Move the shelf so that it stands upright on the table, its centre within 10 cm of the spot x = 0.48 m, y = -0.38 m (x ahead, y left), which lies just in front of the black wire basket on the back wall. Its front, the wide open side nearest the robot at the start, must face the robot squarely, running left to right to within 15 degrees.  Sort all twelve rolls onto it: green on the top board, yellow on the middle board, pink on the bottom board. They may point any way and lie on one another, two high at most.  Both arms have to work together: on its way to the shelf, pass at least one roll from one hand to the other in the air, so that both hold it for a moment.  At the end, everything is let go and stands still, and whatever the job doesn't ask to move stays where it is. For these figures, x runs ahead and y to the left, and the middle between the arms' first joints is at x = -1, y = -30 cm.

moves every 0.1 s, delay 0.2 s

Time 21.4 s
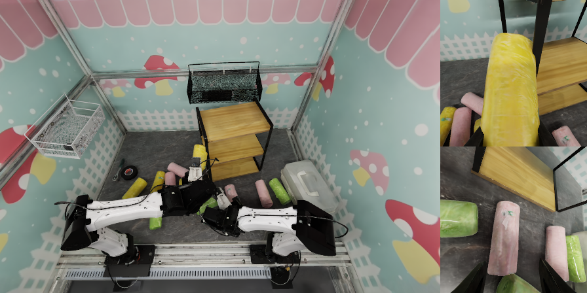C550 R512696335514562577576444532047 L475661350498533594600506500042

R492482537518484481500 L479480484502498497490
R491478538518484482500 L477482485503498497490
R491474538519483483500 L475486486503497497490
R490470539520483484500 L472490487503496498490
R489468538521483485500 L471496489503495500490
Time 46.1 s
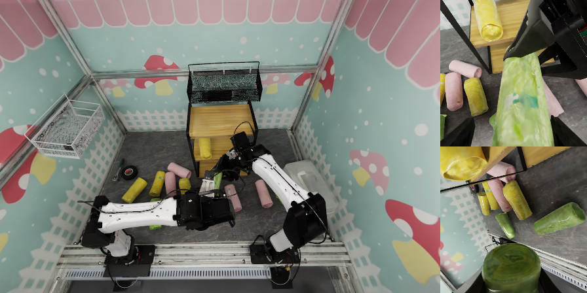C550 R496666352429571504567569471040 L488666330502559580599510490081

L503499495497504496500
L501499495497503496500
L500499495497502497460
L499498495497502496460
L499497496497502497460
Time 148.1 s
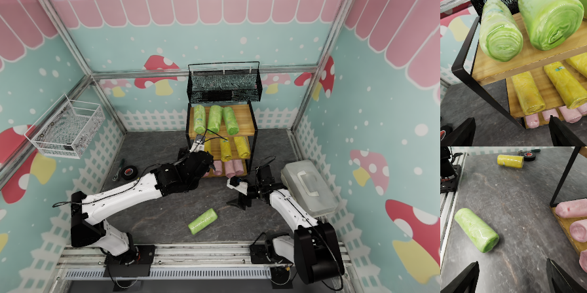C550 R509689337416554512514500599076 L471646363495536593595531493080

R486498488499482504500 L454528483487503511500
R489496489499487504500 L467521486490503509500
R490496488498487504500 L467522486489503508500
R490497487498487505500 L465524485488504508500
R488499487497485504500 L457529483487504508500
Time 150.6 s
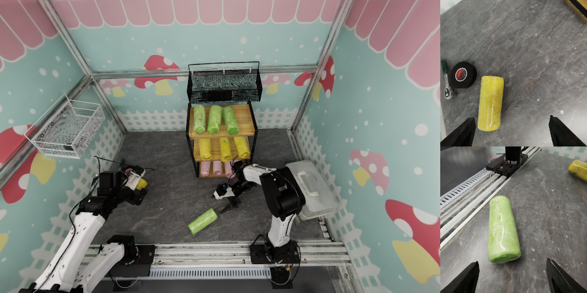C550 R496701332424552461451494587076 L402688343504574567590526466080

R496498486492493500500 L486520492512514490500
R497497486492494500500 L489518493513513490500
R498495488492496500500 L491513495516513491500
R500494489492498499500 L495511497517512493500
R501494490492499499500 L496508497517510494500
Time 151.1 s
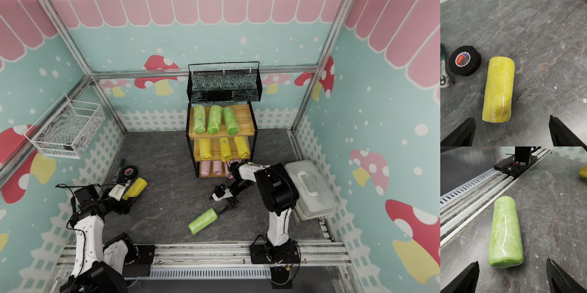C550 R495702331427551456445493583076 L389696340511568572592520467080

R500494490492499499500 L500505499515509496500
R500494490492499499500 L501502500514508496500
R500494491493500499500 L502501500513506497500
R500495492493500499500 L503502499511504496500
R500496495495501500500 L505502498510504496500
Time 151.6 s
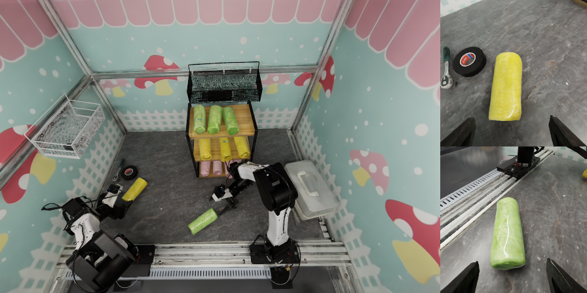C550 R495702330428551453443495582076 L383702339518557580592519466080

R500497497497501500500 L505502498509503496500
R500498499 L504502498508503495500
L505502498508502495500
L507502498507502495500
L509500498505502495500
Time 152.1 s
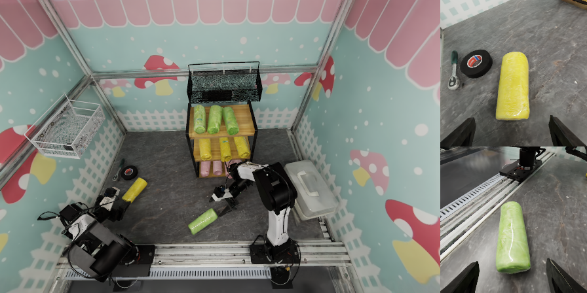C550 R495701328428549451444499583076 L379703339518550585592522468080

L511499499504503495500
L511499499503502495500
L511499498503502494500
L511499498502502494500
L510499498501502494500
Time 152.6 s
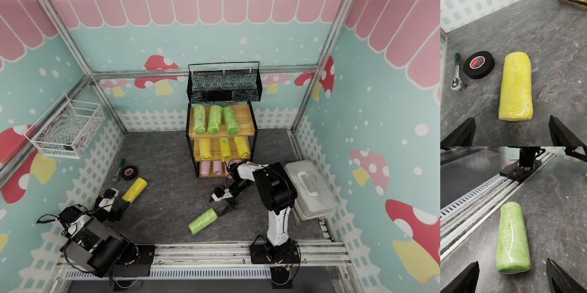C550 R495701328428549451444499583076 L379704339518547586591524468080

L508500498500501495500
L506501498500500497500
L504502498
L501501499
hold
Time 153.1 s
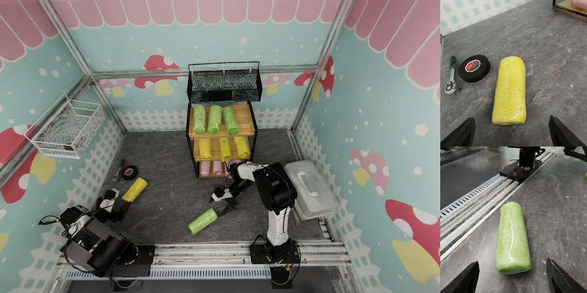C550 R495701328428549451444500583076 L382704339522545587592521467080

L498499501
L498499501
L498499500
L498499500
hold
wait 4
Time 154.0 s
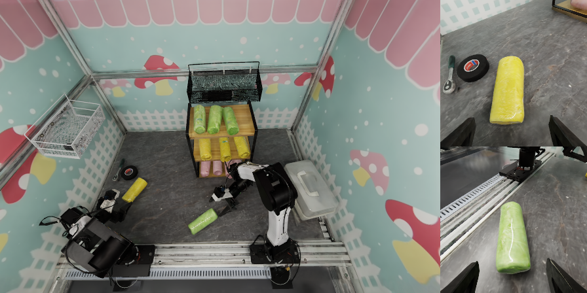C550 R495701328428549451444499583076 L382704338521545587592520467080

R495514496500499500500 L500495498501501504489
R489527492 L501492496503503508489
R487532491499498500500 L502490495504503509494
R487531494 L500505505504504509500
R488528499 L500520515504504508500
R489526498 L499534523503504508500
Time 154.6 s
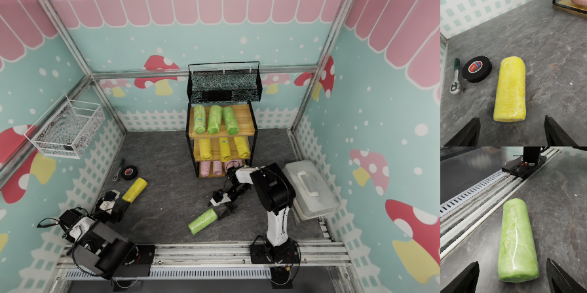C550 R492708325429550450442499581076 L381702337518544588590528467069

R491519498 L497528519502502506500
R492517498 L487523522503499509500
R493515499 L482521526505498511500
R494512498 L487522523504498509500
R496510498 L488517519503498508500
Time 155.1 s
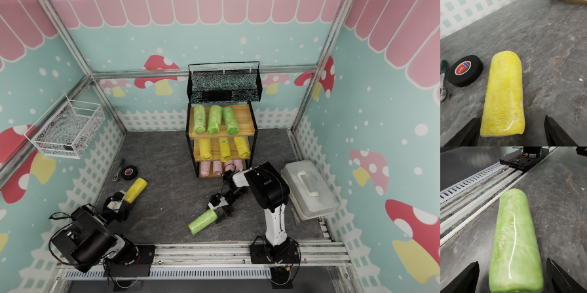C550 R490714324429550451442498582076 L383713344523543587587531462069

R497507499 L487502514505497510500
R498507498 L489499510504497508500
R498506498497499500460 L493500505502498506500
R498506497497499500460 L497503502500498503500
R499505498498499500460 L500505500
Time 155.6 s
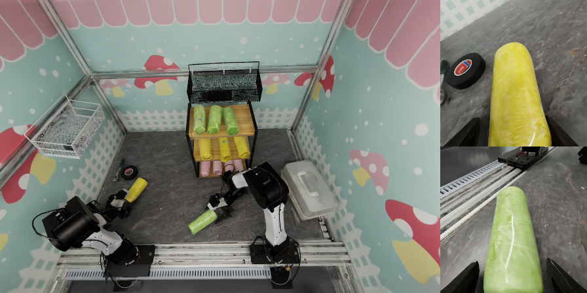C550 R489715324428550451442498582058 L380717349520541589586536464069

R499503499500499500460 L501506499
R500502500501499499460 L501505499
R500502501501499499460 L500503500
R500502501501499499460 L500502500
R501502501 L500502499499500500460
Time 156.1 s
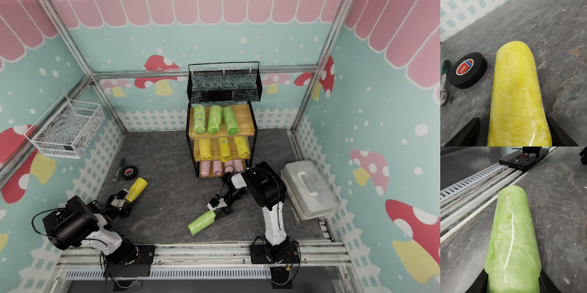C550 R489716323428548450442500582040 L380717349518541589586537465069

R501502501 L500502499499500500460
R501501501 L501501499499500500460
R501501501 L501501499499501499460
R501501501 L501501499499501499460
R501502501 L501501499499501499460
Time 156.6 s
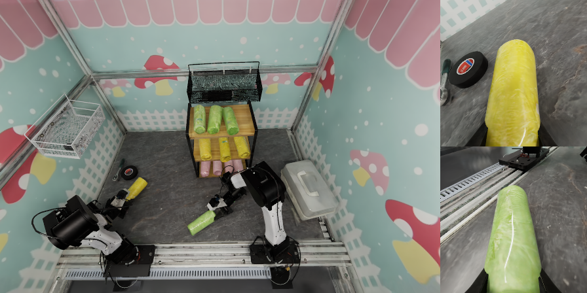C550 R489716324428548449442500581040 L379718349518542589586538465041

R503494502
R504486503
R507472505 L501495498
R509459505 L502490496
R510447507 L502485495
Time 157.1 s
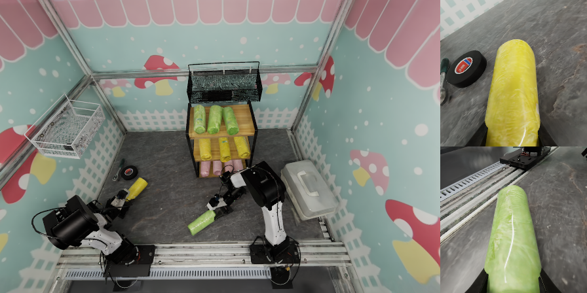C550 R489715324430550448441501580040 L380718349519543588586536464041

R508454504 L500487497
R506466498498503502490 L499476494
R505477494497504501490 L499467492503500501490
R503481495497504501490 L499459491504500502490
R503482497497505501490 L503463491503502500490
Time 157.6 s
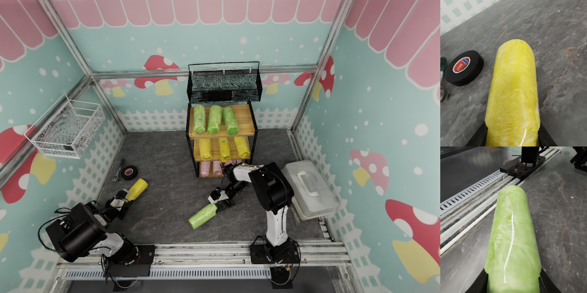C550 R491703327430551450441498581040 L380713346517545588586536465041

R502484498497505501490 L507477491501503496490
R502481499497507501490 L511485493499503495490
R502478499497508502490 L512488495499502495490
R502477500497508502490 L509486498501502498490
R501478501498508503490 L506485500501502499490
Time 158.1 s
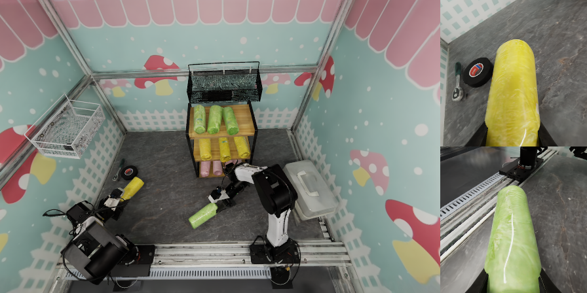C550 R492700327429551452444499583040 L382705342518546587587534464041

R501480501498508503490 L504485501
R501480501497508503490 L504485502501501501490
R500479502498508503490 L503486502501501501490
R500479502498508503490 L503486501
R499482501498506504490 L500488502501500501490
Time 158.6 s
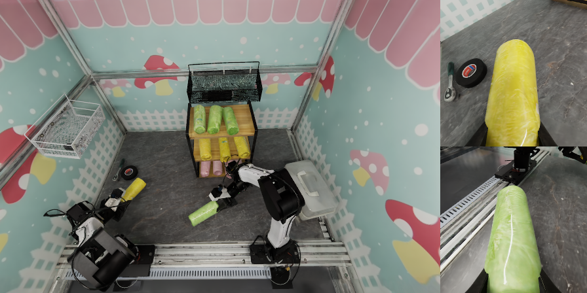C550 R493696327426552457449500586040 L385703340520548585587531462041

R499486500498505504490 L498489503
R499489500498504504490 L496490504
R499489499498503504490 L495490505503499503490
R499488499499503504490 L495489505503499503490
R499488500499503504490 L495489506503500503490
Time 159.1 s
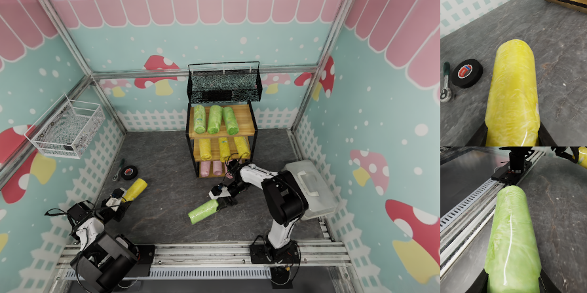C550 R493694328426552459452500588040 L386703339521550584588529461041

R499489500499502504490 L495490505503500503490
R498491500499502504490 L496493504503500502490
R498495499498501503490 L498497502
R498497499 L499498502
R499498500
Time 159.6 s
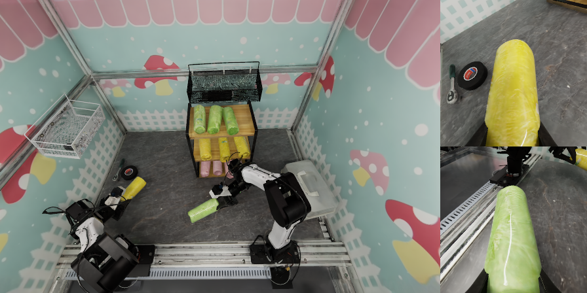C550 R493692328424551460454500589040 L385701340520548585587531462041

hold
hold
hold
hold
L502501499
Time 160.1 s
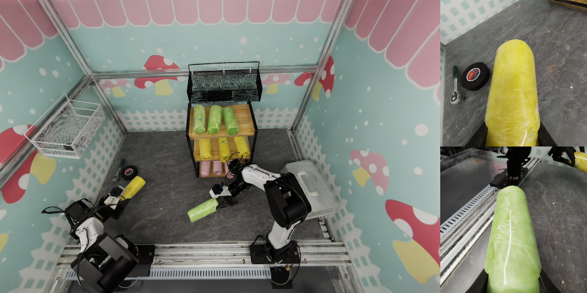C550 R493691327423549460454500589040 L385700341519548586587533463041

L502501499
L502501499
L502501499
R502492502501503500490 L508497496497500498490
R504483503501507500490 L514494493494500497490
R506474504501511500490 L521490490491499496490
R508470504500514499490 L521489489488497496490
R509471505498515499490 L521489487486495496490
R510473506497516498490 L521491486484494495490
R512473506496517498490 L522492484482492495490
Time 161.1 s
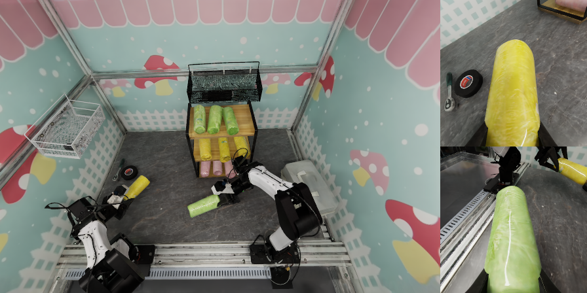C550 R495682329418549470464496593040 L392695339523550584585531458041

R514472506496517497490 L522491484482491496490
R516471507496518497490 L522491484482489497490
R518472508496519496490 L519491485482486499490
R519470510497519496490 L517490486483484500490
R520467512498520496490 L514488488485481502490
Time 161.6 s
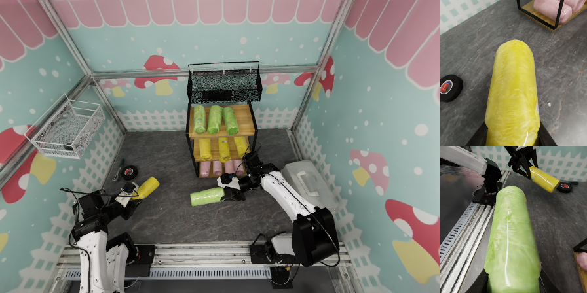C550 R501668330413547488486499599040 L409688334528561574584521450041

R522466513499520496490 L511485491487478504490
R523467512499521496490 L510483495490476505490
R525469512498521496490 L508482500492473506490
R526469511498522496490 L508482504494471507490
R526469512498522496490 L510480507497471507490
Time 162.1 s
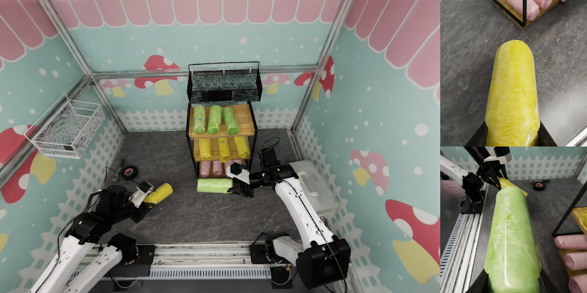C550 R509654332412547509510500600040 L425683326528575559583512445041

R526470512498522496490 L513477508501472507490
R527471513498522496490 L516476510503474507490
R527472514498522496490 L519475510505476506490
R519482511499516496490 L507480511507480505490
R519483510499516496490 L509480511508481505490
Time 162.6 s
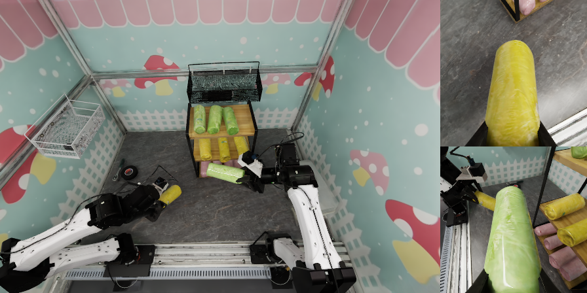C550 R518642335417548528533501594040 L438678323514583554589514456041

R521482512499518496490 L512479510508483506490
R519484512500516496490 L511480511508487506490
R519481513501517497490 L516481512510487506490
R520481514501518497490 L516481512511487507490
R517484514501516496490 L513480513511489506490
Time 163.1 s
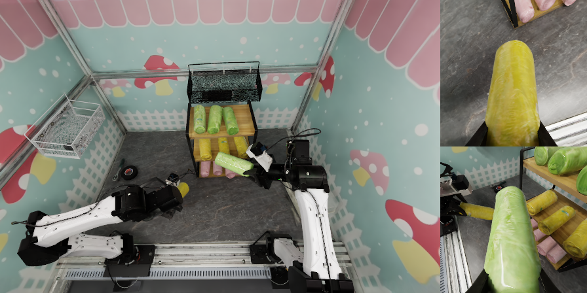C550 R524634337424550542550503586040 L449674322502584554593518469041

R518481515502517496490 L517481515512489506490
R519481516501519496490 L517481516513488507490
R517485515502516497490 L513482515513490507490
R518484517502518497490 L517483516514491506490
R519484519502520496490 L517482518516490507490
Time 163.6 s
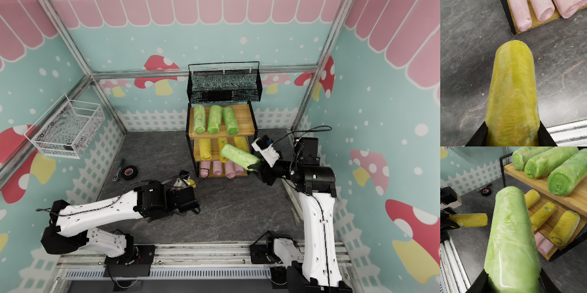C550 R529627339433551554564504577040 L462669323495582557595521479041

R519478521503523496490 L525478523519489507490
R518476523504524496490 L530479525521490506490
R516478526504524496490 L525481527522490506490
R516479528505526497490 L522480529524490505490
R515479530506526497490 L519480531525491504490
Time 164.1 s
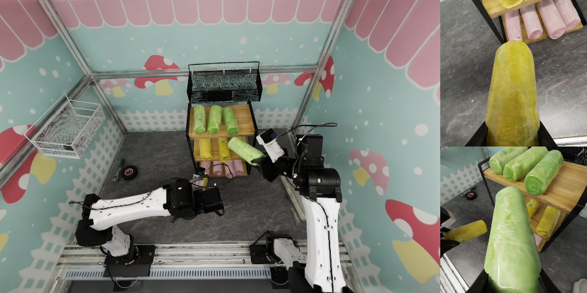C550 R532623341445554563577505563040 L477666327489576564597523490041

R514478530507527497490 L517481531525492503490
R512477532507527497490 L514483531525493503490
R511475532509527498490 L513483532525494501490
R510476532509527499490 L512483533525495500490
R508477532509527499490 L512484533524496499490
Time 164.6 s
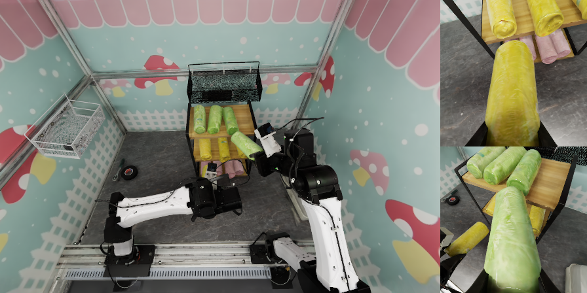C550 R531621344460558571588503547040 L487665334485564575598521501041

R506477531510527500490 L510485534523496498490
R505475529511526500490 L508488535523496499490
R504476528512525501490 L505491534522496501490
R502476528512524501490 L504489532521496500490
R501477526512523501490 L503487530520496499490
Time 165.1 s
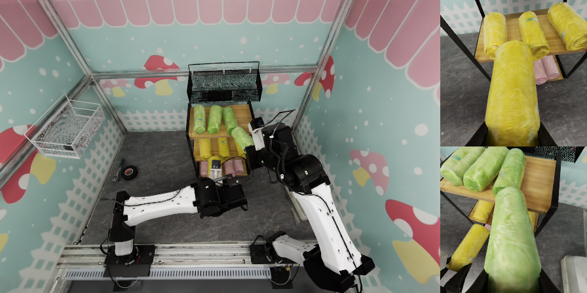C550 R528621350475562575595500532040 L492664341489554583599513505041

R500476525512522502490 L500485528519496499490
R504477521511519503490 L497482522517496499490
R505478519511517503490 L494479520516495499490
R505479517511516502490 L493476518515495498490
R501480516510514502490 L490476519515494498490
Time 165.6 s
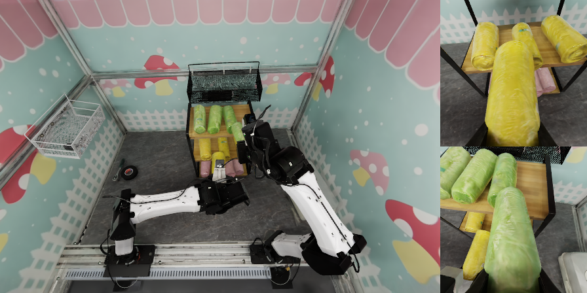C550 R524621355488561579598497517040 L497668349492545589600508505041

R502482515510512501490 L489477519515494498490
R505482513509511501490 L489477519515494498490
R507482511509510501490 L489478516514494499490
R506482511509509502490 L488477513512494499490
R505482511509508502490 L487477511511493500490
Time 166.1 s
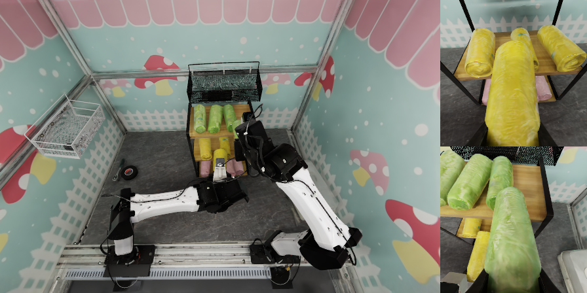C550 R523620356492560580599497512040 L498668353495540591600504504041

R505483511509507501490 L486477509510493501490
R504483510509507501490 L485478509510493501490
R504486509508506501490 L484479508509493502490
R503489506506504501490 L484479508509493502490
R503493504503503501490 L485482507508493502490
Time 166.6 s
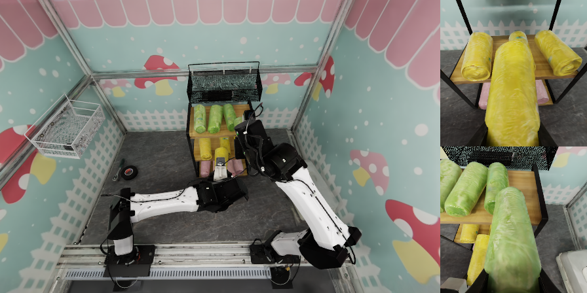C550 R524618357495557582600497508040 L499668353496538592600502504041

R502497502 L488486505507494502490
L492492503505496501490
R500503499 L496495501503497501490
R500503499 L498498500
R500503499
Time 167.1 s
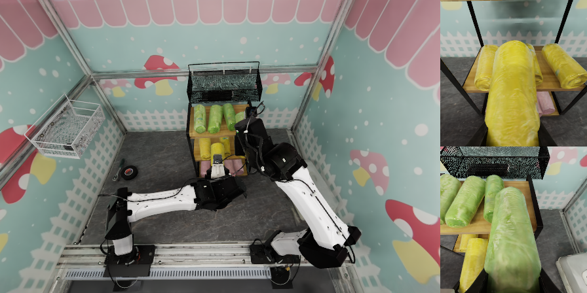C550 R524615359497552585600498504041 L496663355490532594600503509041

R500503499
R499503499
R500503499
R500503499 L502501500
R500503499 L502501500
